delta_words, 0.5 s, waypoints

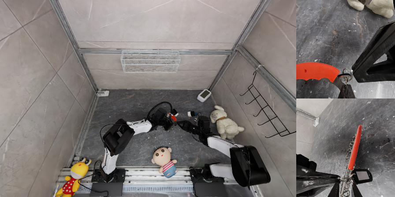R 236 791 410, -69 44 58, 60 79 12, 17. L 196 793 418, 79 55 25, 39 -15 -91, 2. Camera 905, 1 78 63, 100 -1 0

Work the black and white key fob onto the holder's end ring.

R down 7 away 3 tipaway 0 open 1 L close 1
